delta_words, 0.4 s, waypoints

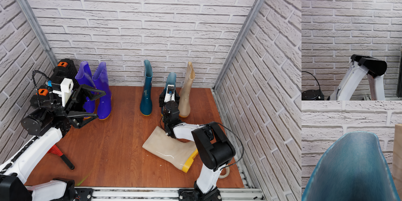R 129 637 592, 11 -3 99, 99 -5 -11, 61. L -157 396 309, 97 -24 -5, -6 -4 -100, 93. Camera 868, 3 77 64, 100 -4 0

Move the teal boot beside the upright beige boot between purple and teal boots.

R right 4 up 67 near 25 tipnear 4 ccw 10 tipright 2 close 41 L right 0 tipaway 0 close 1
